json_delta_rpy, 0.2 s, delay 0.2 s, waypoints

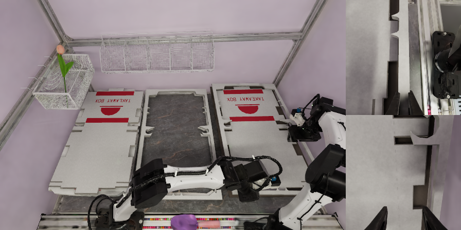R 370 -452 126, 15 -2 -99, 7 -100 3, 49. L 124 -229 114, 0 -60 -80, -100 -8 6, 12. Camera -93 46 876, 60 8 -79, 9 -100 -3

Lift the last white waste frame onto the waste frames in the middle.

{"right": {"position": {"x": 35.8, "y": -28.9, "z": -3.6}, "rotation": {"roll": 1.7, "pitch": -1.2, "yaw": 1.1}, "grip": 0.59}, "left": {"position": {"x": 0.2, "y": -0.1, "z": 0.1}, "rotation": {"roll": 0.0, "pitch": -0.3, "yaw": -0.1}, "grip": 0.00}}
